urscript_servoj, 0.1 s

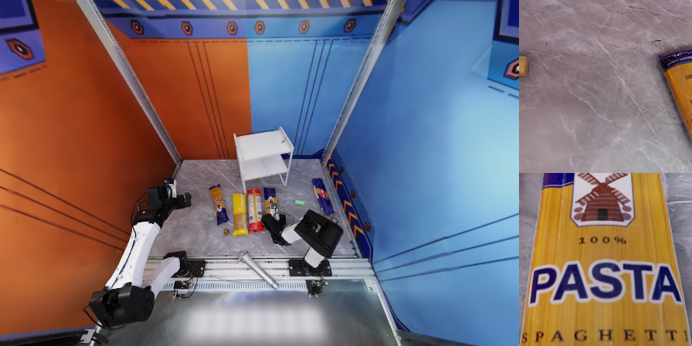R joints 49 94 19 26 35 33, 273 -143 16, 80 3 -60, 4 -100 1, 89. L joints 8 53 48 -38 1 0, 284 343 211, 72 10 -69, 14 -99 1, 96. Camera -127 -67 890, 65 0 -76, -1 -100 -1
servoj([0.8598, 1.6407, 0.3370, 0.4559, 0.6183, 0.5675]) # right
rq_move(20) # right
servoj([0.1395, 0.9229, 0.8314, -0.6571, 0.0161, 0.0024]) # left
rq_move(2) # left

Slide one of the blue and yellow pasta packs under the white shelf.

servoj([0.8561, 1.6506, 0.3228, 0.4864, 0.5956, 0.5489]) # right
rq_move(21) # right
